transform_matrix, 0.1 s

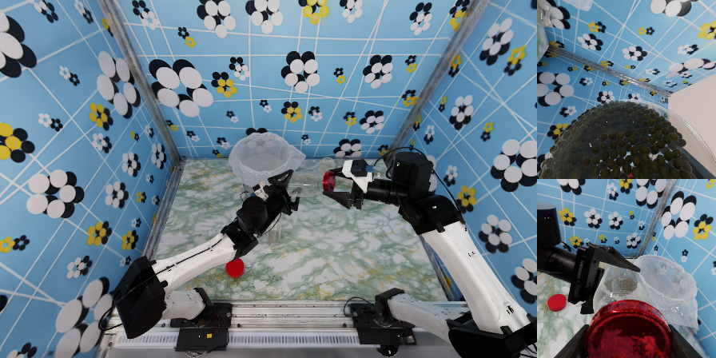R 259 -93 407, 40 88 -25, 90 -33 28, 62. L 308 1 349, 78 -62 11, 19 39 90, 74. Camera -118 77 881, 64 0 -77, 0 -100 0
right matrix: -0.162 0.901 0.403 0.259 0.337 -0.334 0.880 -0.093 0.928 0.278 -0.250 0.407; gripper: 0.062
left matrix: 0.603 0.186 0.776 0.308 0.678 0.394 -0.621 0.001 -0.421 0.900 0.111 0.349; gripper: 0.074

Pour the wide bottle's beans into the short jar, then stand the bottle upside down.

right matrix: -0.141 0.918 0.372 0.245 0.343 -0.307 0.888 -0.104 0.929 0.253 -0.271 0.408; gripper: 0.021
left matrix: 0.612 0.185 0.769 0.308 0.668 0.400 -0.627 0.000 -0.423 0.898 0.121 0.352; gripper: 0.033
